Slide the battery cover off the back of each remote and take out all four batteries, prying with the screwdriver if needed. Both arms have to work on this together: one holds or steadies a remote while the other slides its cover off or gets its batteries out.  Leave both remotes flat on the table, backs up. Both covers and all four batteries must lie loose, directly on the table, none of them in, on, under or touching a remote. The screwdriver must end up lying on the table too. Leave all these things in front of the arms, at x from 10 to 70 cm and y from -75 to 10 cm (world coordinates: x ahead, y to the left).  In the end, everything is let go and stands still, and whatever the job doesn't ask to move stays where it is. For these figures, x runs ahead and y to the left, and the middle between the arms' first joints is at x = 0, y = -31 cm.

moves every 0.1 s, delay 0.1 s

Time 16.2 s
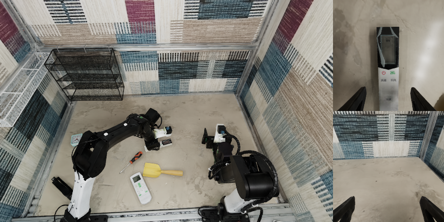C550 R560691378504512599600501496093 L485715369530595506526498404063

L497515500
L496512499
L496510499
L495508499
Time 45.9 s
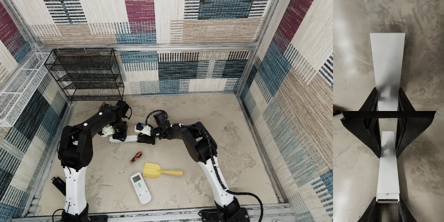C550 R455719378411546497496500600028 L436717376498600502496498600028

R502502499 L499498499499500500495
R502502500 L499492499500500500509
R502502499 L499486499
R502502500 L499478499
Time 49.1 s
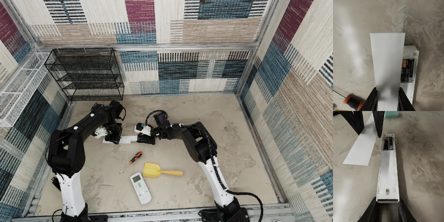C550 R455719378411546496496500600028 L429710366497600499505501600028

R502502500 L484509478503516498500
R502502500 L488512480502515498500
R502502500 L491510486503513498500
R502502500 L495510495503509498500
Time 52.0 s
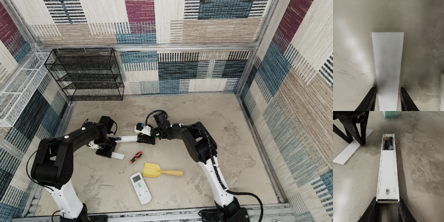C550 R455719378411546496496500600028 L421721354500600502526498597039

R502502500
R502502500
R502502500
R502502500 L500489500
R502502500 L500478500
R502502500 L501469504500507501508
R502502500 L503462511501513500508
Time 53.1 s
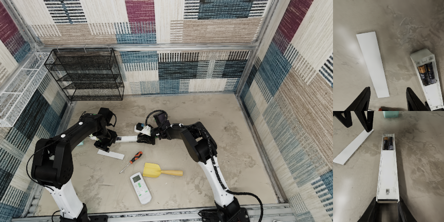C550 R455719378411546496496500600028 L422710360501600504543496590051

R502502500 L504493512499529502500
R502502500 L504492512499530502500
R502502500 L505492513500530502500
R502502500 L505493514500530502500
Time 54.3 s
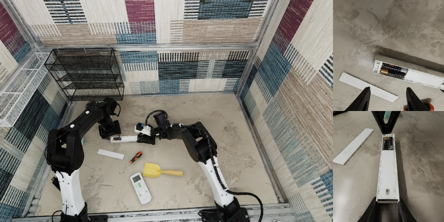C550 R455719378411546496496500600028 L425708375502600502595498530051

R502502500 L506499510502523502500
R502502500 L504501507502515501500
R502502500 L504502505502510501500
R502502500 L503504505502507501500
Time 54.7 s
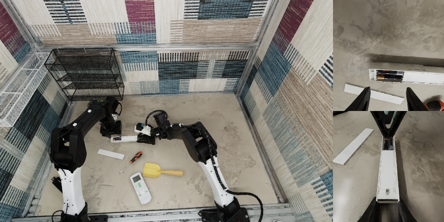C550 R455719378411546496496500600028 L426709377502600501599498510051

R502502500 L503507505502505501500
R502502500 L503508506502504501500
R502502500 L503507505502503501500
R502502500 L503506504502502501500
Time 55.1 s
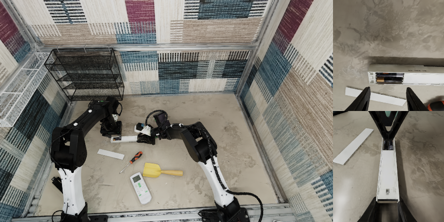C550 R455719378411546496496500600028 L426710378502600501600498506051

R502502500 L503504503
R502502500 L503503503
R502502500 L503503502
R502502500 L503503502
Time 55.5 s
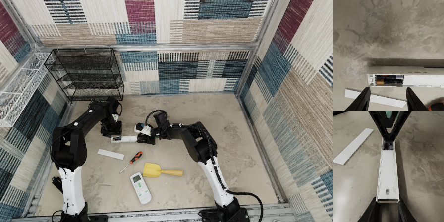C550 R455719378411546496496500600028 L426711378502600501600498506051

R502502500 L502503502
R502502500 L501501502
R502502500
R502502500
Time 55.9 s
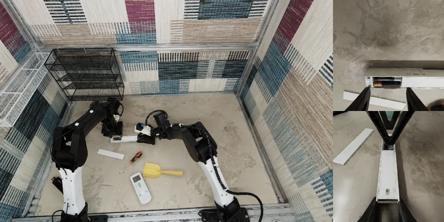C550 R455719378411546496496500600028 L427712379502600503600498505051

R502502500
R502502500
R502502500
R502502500 L500505499
R502502500 L499508498
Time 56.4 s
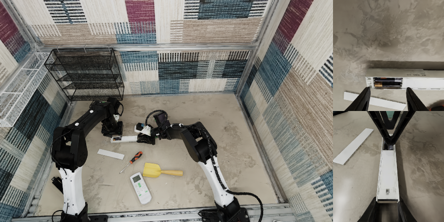C550 R455719378411546496496500600028 L427712379501600503600499505051

R502502500 L499508498
R502502500 L500508499
R502502500 L500507501
R502502500 L500507501
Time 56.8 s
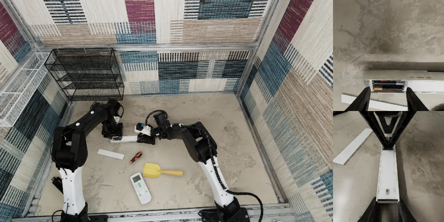C550 R455719378411546496496500600028 L426714378501600502600499504051

R502502500 L500507501
R502502500 L500508502
R502502500 L500506502
R502502500 L500505501
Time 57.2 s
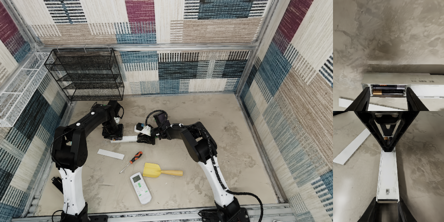C550 R455719378411546496496500600028 L426716378501600503600499504051

R502502500 L500505501
R502502500 L500505501
R502502500 L500505501
R502502500 L500505501
R502502500 L500505500
R502502500 L500505500
R502502500 L500504500
R502502500 L500504500
R502502500 L500504500
R502502500 L500504500
R502502500 L500504500
R502502500 L500499500
R502502500 L500494500
R502502500 L500488501
R502502500 L500483502
R502502500 L500483503
R502502500 L500483502
R502502500 L500485501
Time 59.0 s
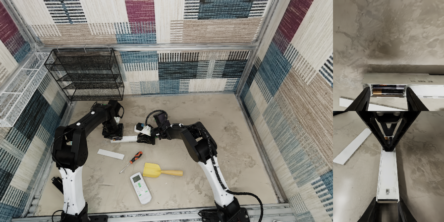C550 R455719378411546496496500600028 L426715378501600502600499504051

R502502500 L499486501
R502502500 L500486501
R502502500 L500486502
R502502500 L500488502
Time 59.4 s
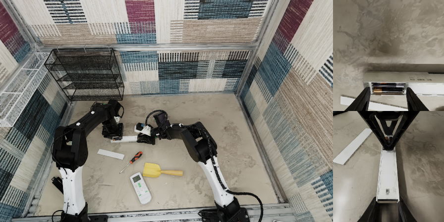C550 R455719378411546496496500600028 L426714378501600502600499504051

R502502500 L499492500
R502502500 L499495498
R502502500 L500496499
R502502500 L501496500
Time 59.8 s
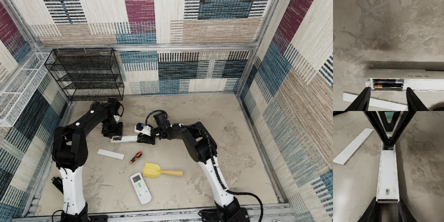C550 R455719378411546496496500600028 L426713378501600502600499504051

R502502500 L501496501
R502502500 L501496502
R502502500 L501496502
R502502500 L501496502
R502502500 L500496502
R502502500 L500496502
R502502500 L501496502
R502502500 L501497502
R502502500 L500497501
R502502500 L500498501
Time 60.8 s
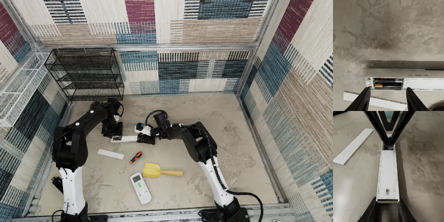C550 R455719378411546496496500600028 L426712378501600502600499504051

R502502500
R502502500
R502502500
R502502500
R502502500 L499506500
R502502500 L499510500
R502502500 L499510500
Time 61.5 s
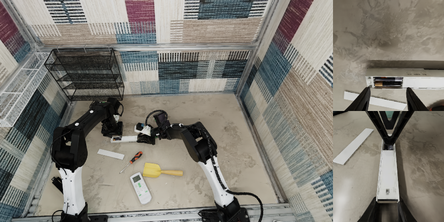C550 R455719378411546496496500600028 L427712379501600503600499504051

R502502500 L499513497
R502502500 L499516495
R502502500 L499518494
R502502500 L499517495
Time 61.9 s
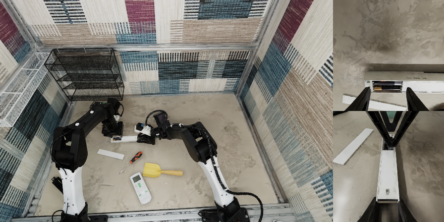C550 R455719378411546496496500600028 L427713380501600505600498504051

R502502500 L499518496
R502502500 L499516495
R502502500 L499515495
R502502500 L499514494497501501500
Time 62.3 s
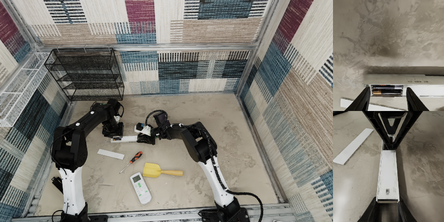C550 R455719378411546496496500600028 L427714380502600506600498504051

R502502500 L499513494497501501500
R502502500 L498513493496500501500
R502502500 L498513493496500501500
R502502500 L499511494497500501500
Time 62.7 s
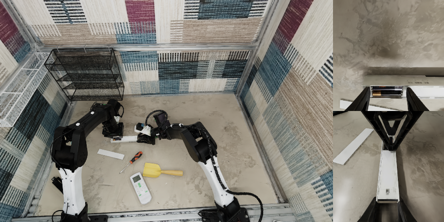C550 R455719378411546496496500600028 L427715380502600505600498504051

R502502500 L499510496
R502502500 L499508497
R502502500 L499506498
R502502500 L500506498
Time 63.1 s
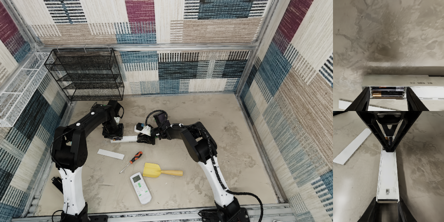C550 R455719378411546496496500600028 L427716379501600504600498504051

R502502500 L500506498
R502502500 L499506499
R502502500 L499506498
R502502500 L499506498
R502502500 L499506498
R502502500 L499506498
R502502500 L499506497
R502502500 L499506497
R502502500 L499506497498500500495
R502502500 L499506497498500500495
R502502500 L500506497498500500494
R502502500 L500506497498500500494
R502502500 L501506497498500500494
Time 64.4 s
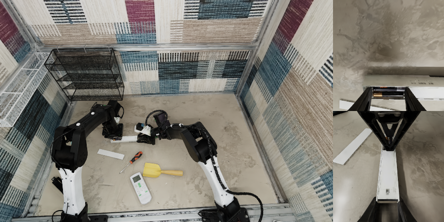C550 R455719378411546496496500600028 L426716379501600505600499504046

R502502500 L501506497498500500494
R502502500 L501506497498500500494
R502502500 L500506498498500500495
R502502500 L500506498498500500495
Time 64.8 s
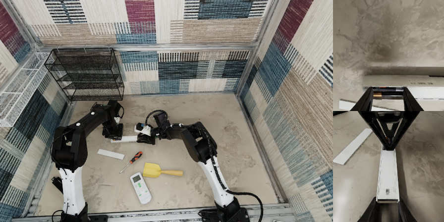C550 R455719378411546496496500600028 L426716379501600505600499504043

R502502500 L500505498498500496507
R502502500 L500504498498500492500
R502502500 L499503498498500488500
R502502500 L499503497498500485500
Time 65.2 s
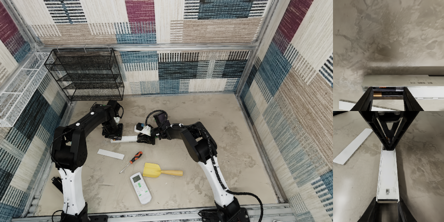C550 R455719378411546496496500600028 L426716379502600504600498503043

R502502500 L499503497499501484500
R502502500 L499503497499501484500
R502502500 L499503497499501486514
R502502500 L500503497498501487511
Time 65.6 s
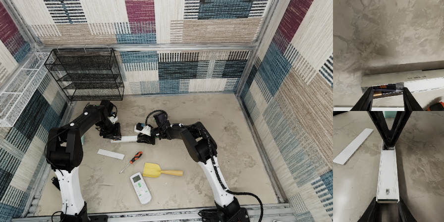C550 R455719378411546496496500600028 L427715379520598505598480504045

R502502500 L499503496498501492507
R502502500 L497504496498501497500
R502502500 L497505496
R502502500 L497505496
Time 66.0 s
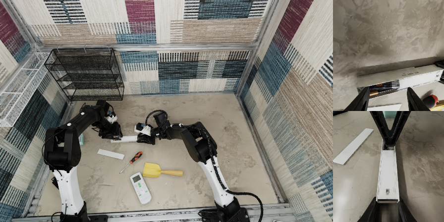C550 R455719378411546496496500600028 L428714379529595505595470503054

R502502500 L498499497498500507500
R502502500 L499493497498500512500
R502502500 L499488498498495516495
R502502500 L499483498497490518495
R502502500 L499482499496482513494
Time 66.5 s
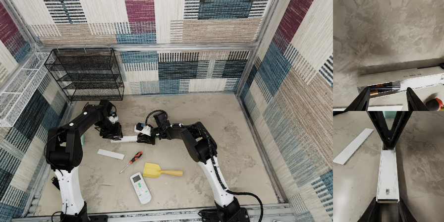C550 R455719378411546496496500600028 L428715379520598504598480504051

R502502500 L499482501497476508494
R502502500 L498484503498472505494
R502502500 L498485503498470504494
R502502500 L501485504499470503494
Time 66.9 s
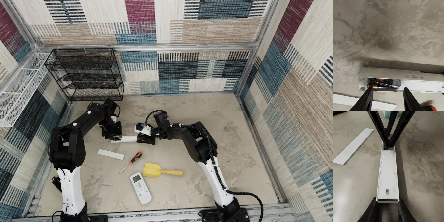C550 R455719378411546496496500600028 L428714377512599501596488524043

R502502500 L503484505499470503494
R502502500 L503484505500470503494
R502502500 L503484505500470502494
R502502500 L503484504500470502494
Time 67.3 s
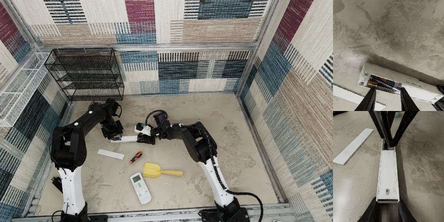C550 R455719378411546496496500600028 L428714377508600501586492550034

R502502500 L503484504500469502494
R502502500 L503484504500469503495
R502502500 L503484504500469503500
R502502500 L502484504500470503500
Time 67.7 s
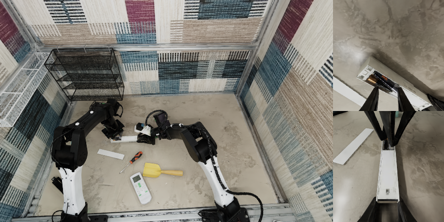C550 R455719378411546496496500600028 L429714377506600501569495572027

R502502500 L502484503500470503500
R502502500 L502484503501470503500
R502502500 L502484502501469503500
R502502500 L502484503501469502500
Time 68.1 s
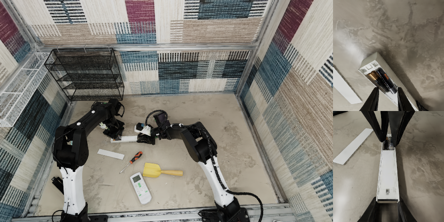C550 R455719378411546496496500600028 L429714376503600501547498588027

R502502500 L502484503501469502500
R502502500 L502484503501469502500
R502502500 L503485502501470503500
R502502500 L503489502501473503500
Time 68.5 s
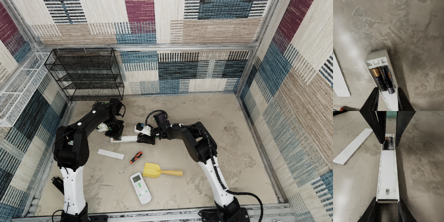C550 R455719378411546496496500600028 L430714376501600501521499598027

R502502500 L502492502501477502500
R502502500 L501492502501482502500
R502502500 L500494502501488501500
R502502500 L500495503502493501500
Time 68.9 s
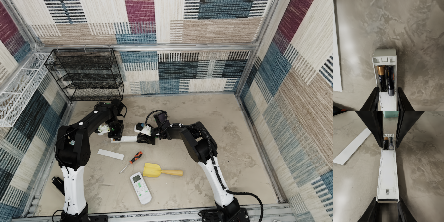C550 R455719378411546496496500600028 L431715376499600500501500600027

R502502500 L501497502502496501500
R502502500 L500498501501497501500
R502502500 L500496500
R502502500 L500496500
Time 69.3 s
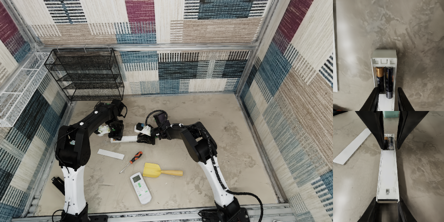C550 R455719378411546496496500600028 L431716376499600501497499600027

R502502500 L500496500
R502502500 L500494499
R502502500 L500495499
R502502500 L500495499
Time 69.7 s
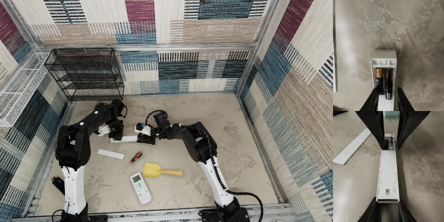C550 R455719378411546496496500600028 L431716377499600501496499600027

R502502500 L500495499
R502502500 L500495499
R502502500 L500495499
R502502500 L500495499
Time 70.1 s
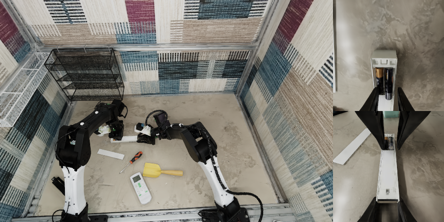C550 R455719378411546496496500600028 L431716377498600501495499600027

R502502500 L500495499
R502502500 L500495499
R502502500 L501496500
R502502500 L501496500
R502502500 L501497501
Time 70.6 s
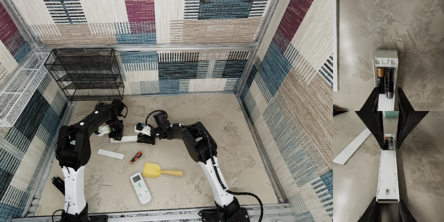C550 R455719378411546496496500600028 L431716376498600501495499600027

R502502500 L501498503
R502502500 L501498504
R502502500 L501498504
R502502500 L503497505502501499495
R502502500 L504496506502501499495
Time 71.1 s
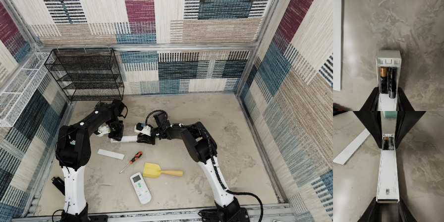C550 R455719378411546496496500600028 L431715375498600499495501600026

R502502500 L504497506502501499492
R502502500 L504501504501500500492
R502502500 L503506500500500500493
R502502500 L502508500
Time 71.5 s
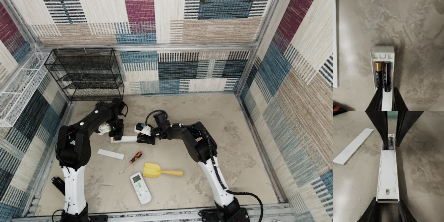C550 R455719378411546496496500600028 L432714377498600502496498600016

R502502500 L500508500
R502502500 L500508500
R502502500 L500508499499500500495
R502502500 L500508499499500500495
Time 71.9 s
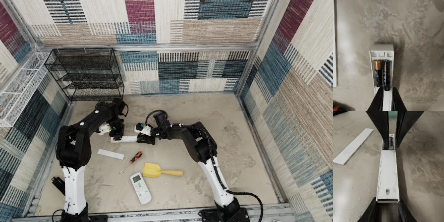C550 R455719378411546496496500600028 L432714377498600502496498600013

R502502500 L499508499499500500495
R502502500 L499508499499500500495
R502502500 L499508498499500500495
R502502500 L499508498
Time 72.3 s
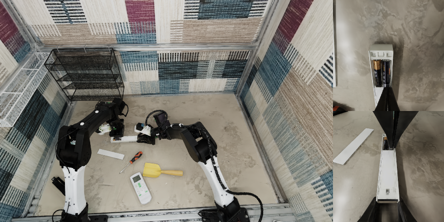C550 R455719378411546496496500600028 L432714377498600503496497600002

R502502500 L499507498
R502502500 L499506498
R502502500 L499505498
R502502500 L501502498
R502502500 L502498499
R502502500 L503490499
R502502500 L504483499
R502502500 L504476499
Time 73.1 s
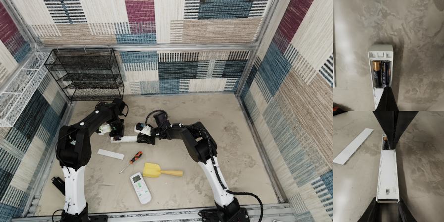C550 R455719378411546496496500600028 L432714377498600503496497600000

R502502500 L503472500
R502502500 L502478498
R502502500 L501485496
R502502500 L501490496
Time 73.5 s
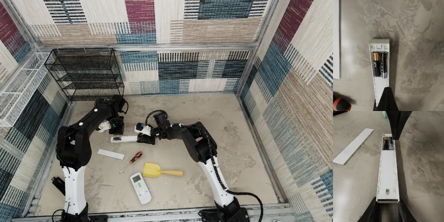C550 R455719378411546496496500600028 L433709378498600503496497600000

R502502500 L502491498
R502502500 L502491499
R502502500 L502491500
R502502500 L502492500
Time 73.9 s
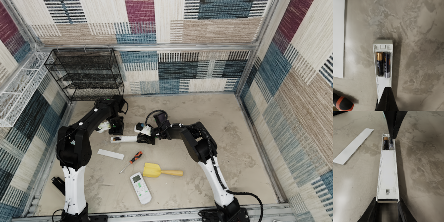C550 R455719378411546496496500600028 L433708377498600502496498600000

R502502500 L502495500
R502502500 L501497499
R502502500
R502502500
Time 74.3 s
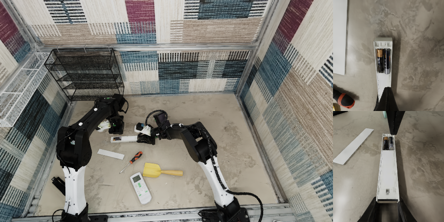C550 R455719378411546496496500600028 L433707377498600501496498600000

R502502500
R502502500
R502502500 L499505499500500500524
R502502500 L497510498500500500524
R502502500 L497511498500500500516
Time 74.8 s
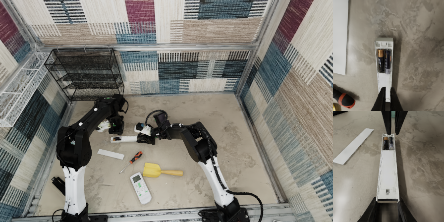C550 R455719378411546496496500600028 L433707377498600501496499600015

R502502500 L497514498
R502502500 L497512500
R502502500 L497513500
R502502500 L497510500
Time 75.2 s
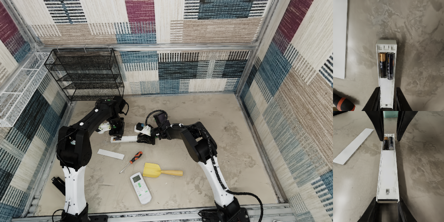C550 R455719378411546496496500600028 L433710376498600500496500600023

R502502500 L497510501
R502502500 L498509502
R502502500 L498511501
R502502500 L497509501
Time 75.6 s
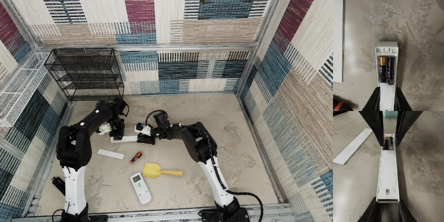C550 R455719378411546496496500600028 L433713376498600500496500600023

R502502500 L497507501
R502502500 L497505501
R502502500 L497505500
R502502500 L497505499
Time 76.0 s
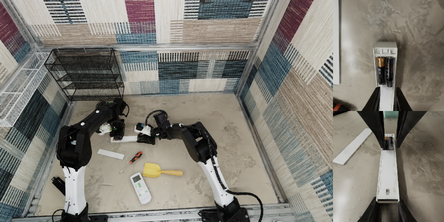C550 R455719378411546496496500600028 L433713376498600501496499600023

R502502500 L498504499
R502502500
R502502500
R502502500
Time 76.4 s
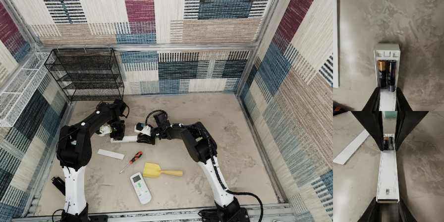C550 R455719378411546496496500600028 L433715376498600501496499600023

R502502500
R502502500 L500498500
R502502500 L500498500
R502502500 L500498500
R502502500 L499498500
R502502500 L499498500
R502502500 L500498500
R502502500 L498498500501500500495
R502502500 L496498501501500500495
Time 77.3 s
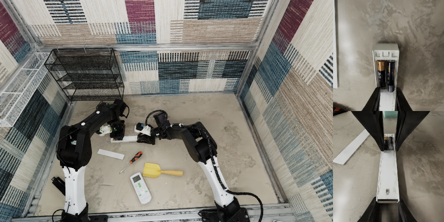C550 R455719378411546496496500600028 L433715376498600501497499600023

R502502500 L496498501501500500492
R502502500 L497497501501500500493
R502502500 L498499500
R502502500 L498501498
